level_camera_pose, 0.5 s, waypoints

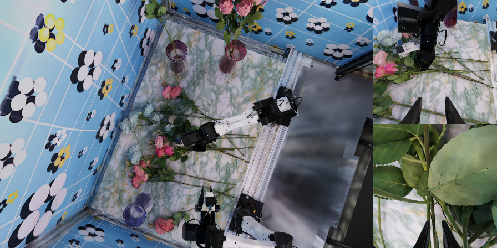R 44 1170 -48, -18 90 -40, -1 41 91, 15. L 87 990 -221, 1 47 88, 100 0 -2, 29. Camera 1210, 0 100 6, 100 0 0
R511792238482590460499541591015 L522748195501547588600500498029

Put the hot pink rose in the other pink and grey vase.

R511792238482590460499541591000 L522748195501547588600500498030
